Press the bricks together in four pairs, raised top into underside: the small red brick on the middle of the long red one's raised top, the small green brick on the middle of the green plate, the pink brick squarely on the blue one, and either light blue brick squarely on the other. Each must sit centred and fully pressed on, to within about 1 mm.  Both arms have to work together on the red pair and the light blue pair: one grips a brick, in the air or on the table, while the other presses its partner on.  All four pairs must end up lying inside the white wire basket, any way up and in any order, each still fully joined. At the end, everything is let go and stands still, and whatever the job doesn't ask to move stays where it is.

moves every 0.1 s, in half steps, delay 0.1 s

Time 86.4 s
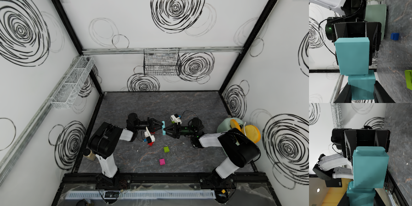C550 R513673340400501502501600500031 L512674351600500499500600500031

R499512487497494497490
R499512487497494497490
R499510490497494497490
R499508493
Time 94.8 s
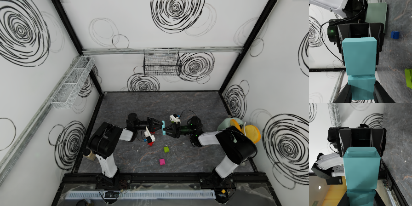C550 R512675340400502497502600498031 L512674352600500500500600500031

R503498514500500500490
R506498514
R503498514
R500500514
R496500516
R492500517500502500490
R493500518
R497502520
R501502524500500500490
R506502528
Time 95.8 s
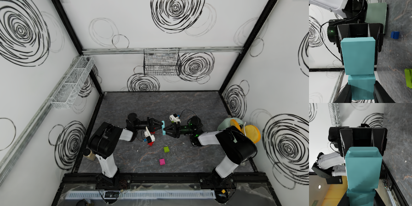C550 R512674340400502496502600498031 L512674352600500500500600500031

R500502534
R494502540
R496502541499506499490
R499502541499508499490 L504500496
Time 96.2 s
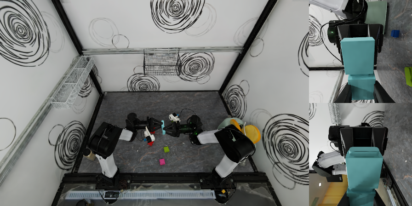C550 R512674342400501493502600499031 L511674353600500502500600500031

R507504538499508499490 L506500492
R511504537499506499490 L506500492
R511504537499506499490 L506500492
R508506537499508499490 L504502493
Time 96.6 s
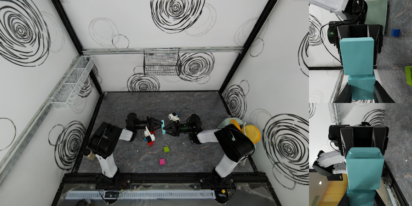C550 R512674341400502491502600499031 L511674353600500502500600500031

R503506540499512499490 L503502494
R497506540499514499490 L501502496
R499506530499514499490 L501502496
R497506523499514499490 L501502496
R497506517499514499490 L501502496
R497506511499516499490 L501502496
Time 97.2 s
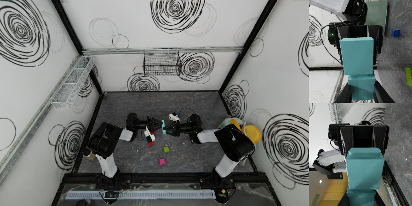C550 R512674341400502491502600499031 L512674353600500502500600500031

R500506506499514499490
R499504501500514500490
R499504501500512500490 L497500503
R499502504500510500490 L497500506
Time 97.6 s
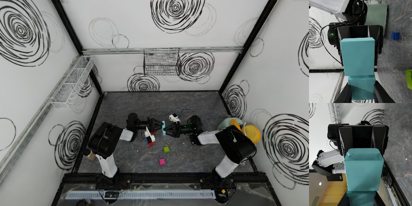C550 R512674339400502494502600499031 L512674351600500498500600500031

R499502507499508499490 L494500508
R500502508499506499490 L496500510
R500504508499506499490 L496500510
R500504508499506499490 L496500510
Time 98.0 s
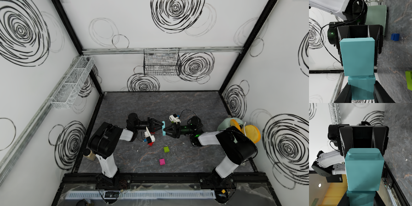C550 R512674339400502495502600499031 L512674351600500498500600500031

R499504507 L496500510
R499504507 L497500508
R499504507 L497500506
R500504506
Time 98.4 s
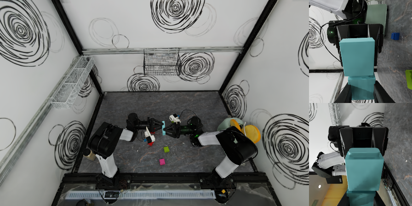C550 R512674340400502497502600498031 L512674352600500499500600500031

R500504503
hold
hold
hold
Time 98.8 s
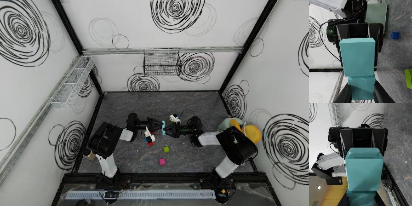C550 R512674340400502498502600498031 L512674352600500500500600499031

R500502494
R501502487
R501502487
R501502484
R500502480
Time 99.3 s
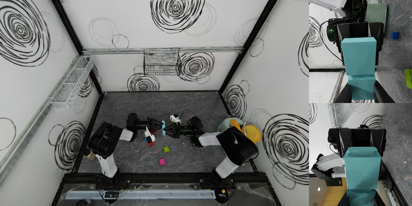C550 R513675340400502500502600498031 L512674352600500500500600499031

R500502480
R499500482
R497498483501492501490
R497496483501492501490
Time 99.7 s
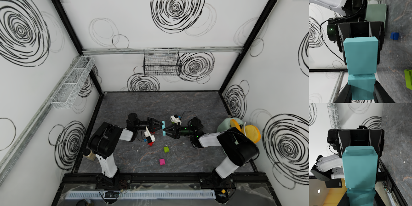C550 R513675340400503501503600497031 L512674352600500499500600499031

R497496483501492501490
R497496483501492501490
R499496484501492501490
R500496486501494501490
R500496489501494501490
